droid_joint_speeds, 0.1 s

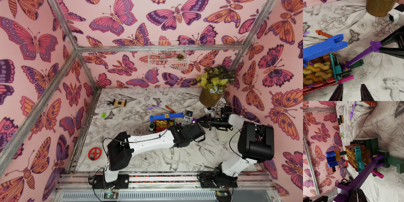R joints -15 97 54 -40 -69 7, 318 -226 128, 29 89 -34, -13 -32 -94, 0. L joints -71 110 93 -36 -36 -39, 250 -127 187, 72 -27 -64, -35 -94 0, 28. Camera -120 61 885, 63 1 -78, -1 -100 -2

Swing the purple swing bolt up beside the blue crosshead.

[0.10, -0.09, -0.06, 0.25, -0.03, 0.24, 1.00, 0.00, 0.00, 0.00, 0.00, 0.00, 0.00, 0.72]
